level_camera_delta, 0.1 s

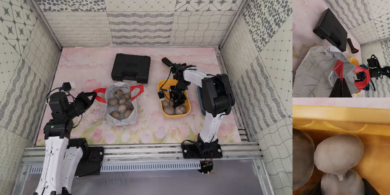R 173 898 472, -17 97 -17, -22 14 97, 57. L -237 708 410, 46 37 81, 57 -82 6, 4. Camera 925, 1 87 49, 100 -1 0

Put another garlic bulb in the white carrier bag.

R500498500500500500495 L500500500500500500496
